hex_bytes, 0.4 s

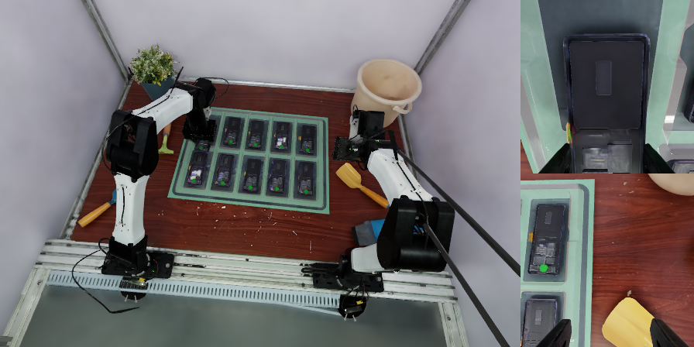R 293 750 501, 4 83 55, 99 2 -10, 62. L -188 831 589, 1 100 6, 99 0 -11, 52. Camera 872, 2 88 48, 100 -2 0

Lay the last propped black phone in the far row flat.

8008008008008008004C495D7B47C97FD8827D2744
